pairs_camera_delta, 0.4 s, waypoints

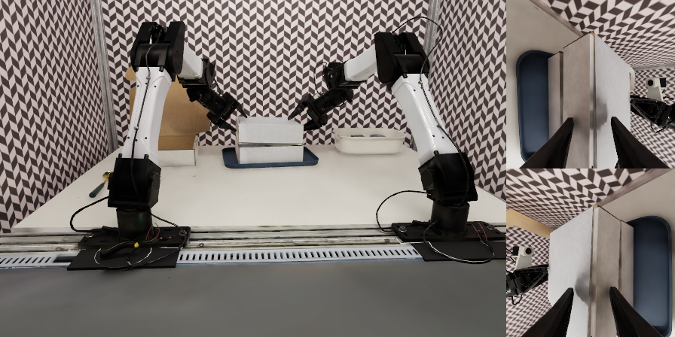R 143 -150 1196, -73 47 50, 65 70 30, 48. L -48 -152 1177, 63 43 64, 66 -74 -14, 49. Camera 340, 0 -95 -30

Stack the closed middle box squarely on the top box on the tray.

R: position x=-25 y=+0 z=-17 rotation rx=+0.1 ry=-6.3 rz=+2.6 grip=-1 | L: position x=+30 y=+4 z=-9 rotation rx=+0.4 ry=+6.5 rz=-3.1 grip=-1
